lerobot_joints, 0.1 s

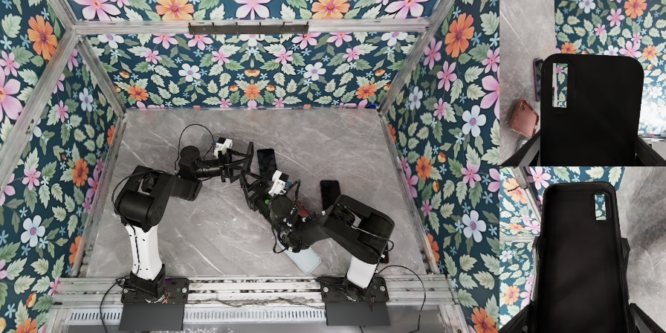R joints 54 104 31 72 17 90, 306 27 166, 80 60 -3, -2 -2 -100, 79. L joints -18 116 50 67 64 -92, 366 23 165, 12 -99 -1, 3 0 100, 75. Camera -121 10 970, 51 0 -86, -1 -100 -1
{"right_j1.pos": 54.1, "right_j2.pos": 103.5, "right_j3.pos": 31.1, "right_j4.pos": 71.8, "right_j5.pos": 17.2, "right_j6.pos": 89.8, "right_grip.pos": 83, "left_j1.pos": -18.0, "left_j2.pos": 115.8, "left_j3.pos": 49.6, "left_j4.pos": 67.1, "left_j5.pos": 64.3, "left_j6.pos": -92.0, "left_grip.pos": 79}

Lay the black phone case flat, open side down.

{"right_j1.pos": 53.2, "right_j2.pos": 101.9, "right_j3.pos": 29.3, "right_j4.pos": 71.9, "right_j5.pos": 16.4, "right_j6.pos": 89.6, "right_grip.pos": 100, "left_j1.pos": -17.3, "left_j2.pos": 115.7, "left_j3.pos": 49.5, "left_j4.pos": 67.4, "left_j5.pos": 65.2, "left_j6.pos": -92.2, "left_grip.pos": 61}
